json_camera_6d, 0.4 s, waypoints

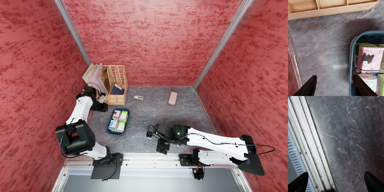R 105 312 605, -23 57 79, 25 -74 62, 89. L -337 112 736, 2 43 90, 99 10 -7, 59. Camera 797, 1 -63 -77
{"right": {"position": [0.105, 0.312, 0.605], "rotation": [-0.938, -0.344, -0.029, 0.253, -0.744, 0.619], "gripper": 0.089}, "left": {"position": [-0.337, 0.112, 0.736], "rotation": [0.120, -0.898, 0.424, 0.993, 0.101, -0.067], "gripper": 0.059}}

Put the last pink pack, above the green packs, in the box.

{"right": {"position": [0.105, 0.312, 0.605], "rotation": [-0.939, -0.344, -0.029, 0.253, -0.744, 0.619], "gripper": 0.090}, "left": {"position": [-0.340, 0.107, 0.731], "rotation": [0.129, -0.898, 0.421, 0.991, 0.106, -0.077], "gripper": 0.060}}
